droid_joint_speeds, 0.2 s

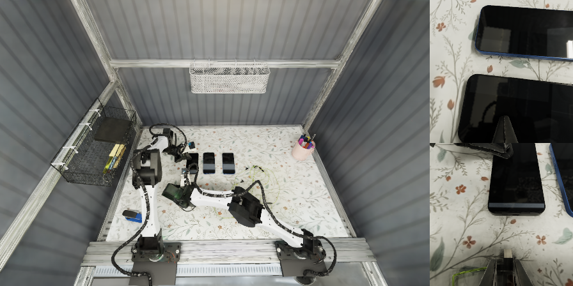R joints 69 153 126 -37 46 55, 317 198 16, 77 3 -63, 4 -100 1, 18. L joints 1 138 106 -52 40 82, 481 204 23, 9 -64 -77, -99 -12 -2, 0. Camera -117 54 894, 63 0 -77, -1 -100 -1

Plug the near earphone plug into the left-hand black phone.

[-0.03, 0.03, 0.06, -0.02, -0.03, -0.03, 1.00, 0.00, 0.00, 0.00, 0.00, 0.00, 0.00, 1.00]
